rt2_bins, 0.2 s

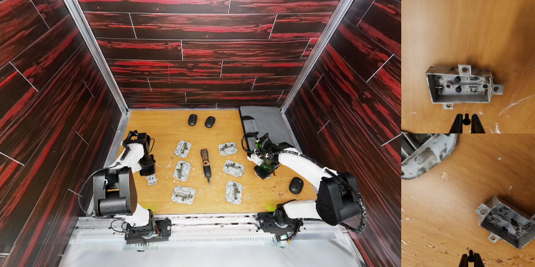R 202 -255 64, 0 -1 -100, 49 -87 1, 7. L 253 311 60, -4 0 -100, 99 15 -4, 6. Camera -109 90 862, 60 -5 -80, -7 -100 1

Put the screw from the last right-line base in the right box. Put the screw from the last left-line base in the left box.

0 135 117 128 127 128 112 244 126 133 127 128 127 131 245
